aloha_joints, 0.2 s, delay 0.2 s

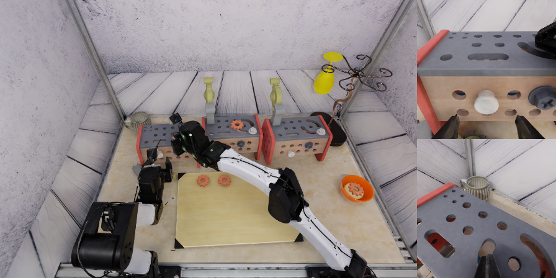R joints 54 150 141 -14 11 5, 461 248 178, 71 59 -39, 64 -77 -1, 0. L joints -2 84 17 52 -8 -2, 379 309 124, 97 9 -23, 9 -100 0, 56. Camera -125 94 848, 65 2 -76, 1 -100 -2
[-0.038, 1.460, 0.289, 0.905, -0.147, -0.040, 0.59, 0.938, 2.621, 2.458, -0.253, 0.183, 0.095, 0.00]

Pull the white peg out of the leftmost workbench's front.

[-0.027, 1.487, 0.319, 0.904, -0.135, -0.039, 0.59, 0.938, 2.621, 2.458, -0.253, 0.183, 0.095, 0.00]
